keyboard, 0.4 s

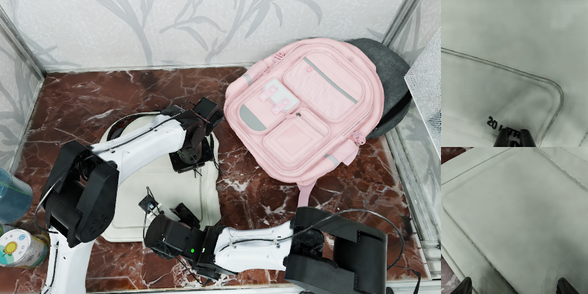R -156 744 200, -54 68 49, 67 -1 75, 73. L -92 757 366, -5 99 13, 94 0 33, 9. Camera 789, -2 87 48, 100 2 0

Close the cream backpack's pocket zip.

R> a7 f16 w7 x1 L> x5
